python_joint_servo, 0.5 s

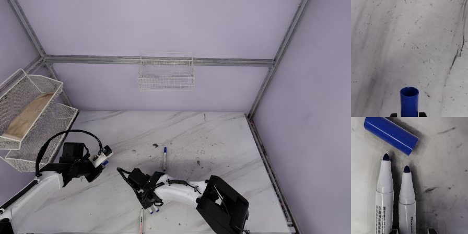R joints 59 113 76 -39 5 20, 224 41 15, 19 15 -97, 62 -78 0, 23. L joints 0 78 47 -27 13 46, 334 266 91, 50 -23 -83, -70 -67 -24, 12. Camera -43 -49 823, 68 -3 -73, -1 -100 2
right.servo_j([1.024, 1.976, 1.319, -0.676, 0.089, 0.344])
right.gripper.move(0.023)
left.servo_j([-0.002, 1.361, 0.820, -0.471, 0.226, 0.799])
left.gripper.move(0.012)

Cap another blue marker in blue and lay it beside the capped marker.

right.servo_j([1.024, 1.982, 1.311, -0.661, 0.088, 0.343])
right.gripper.move(0.000)
left.gripper.move(0.000)
